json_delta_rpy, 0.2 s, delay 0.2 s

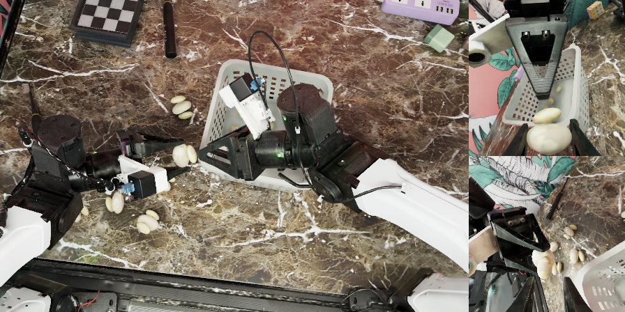R 240 33 184, 12 91 -39, 58 -39 -71, 29. L 238 87 168, 26 -94 -24, -79 -6 -60, 41. Camera -10 -7 883, 33 0 -94, -1 -100 -1

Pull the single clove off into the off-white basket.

{"right": {"position": {"x": 0.1, "y": 6.0, "z": -2.9}, "rotation": {"roll": 0.9, "pitch": -0.1, "yaw": 0.3}}, "left": {"grip": 0.00}}
